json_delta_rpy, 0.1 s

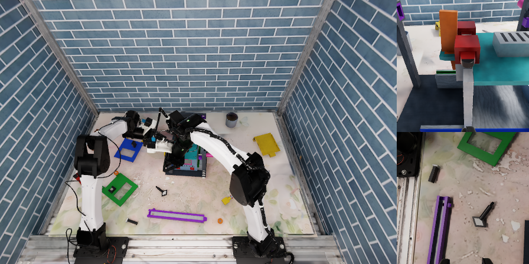R 248 52 202, -29 57 -77, 95 5 -32, 27. L 451 97 125, -7 -98 -20, -100 7 0, 0. Camera -120 -86 875, 63 1 -78, 0 -100 -2

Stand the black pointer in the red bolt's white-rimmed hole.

{"right": {"position": {"x": -6.4, "y": 5.7, "z": -4.4}, "rotation": {"roll": -3.7, "pitch": -0.7, "yaw": -0.7}, "grip": 0.29}}
